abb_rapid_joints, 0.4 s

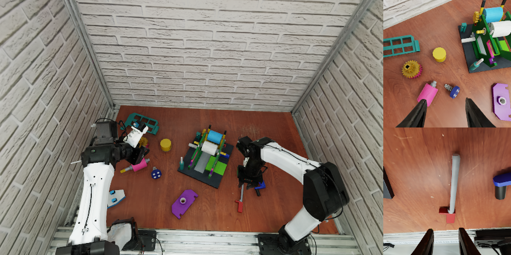R joints 27 98 67 -69 -11 37, 213 -162 80, -26 10 -96, -20 -98 -4, 33. L joints 10 64 65 -56 27 33, 286 274 249, 58 -37 -73, -53 -85 0, 49. Camera -111 93 905, 61 -2 -79, 2 -100 4
T_ROB_R: MoveAbsJ [26.5,97.9,66.8,-69.4,-11.4,36.6], vmax, fine, tool0;
T_ROB_R: g_MoveTo 32.8;
T_ROB_L: MoveAbsJ [9.8,63.6,64.5,-55.6,27.3,32.8], vmax, fine, tool0;
T_ROB_L: g_MoveTo 49.1;

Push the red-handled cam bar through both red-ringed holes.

T_ROB_R: MoveAbsJ [27.1,97.1,62.9,-66.0,-9.6,38.7], vmax, fine, tool0;
T_ROB_R: g_MoveTo 32.1;
T_ROB_L: g_MoveTo 49.5;
